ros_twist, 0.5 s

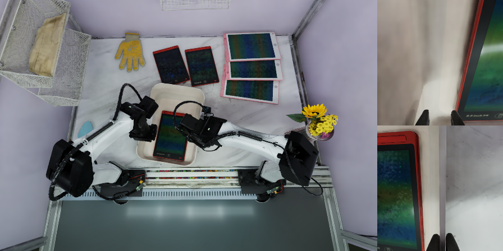R 169 -30 82, 22 12 -97, -17 -97 -16, 5. L 168 191 55, -11 -3 -99, -13 -99 4, 20. Camera -45 4 911, 30 1 -95, -1 -100 -1

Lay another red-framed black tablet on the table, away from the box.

right_twist: {linear: {x: -0.001, y: 0.000, z: 0.000}, angular: {x: 0.00, y: 0.00, z: 0.00}}
right_gripper: {position: 0.001}
left_twist: {linear: {x: 0.000, y: -0.001, z: -0.019}, angular: {x: 0.00, y: 0.00, z: -0.01}}
left_gripper: {position: 0.020}
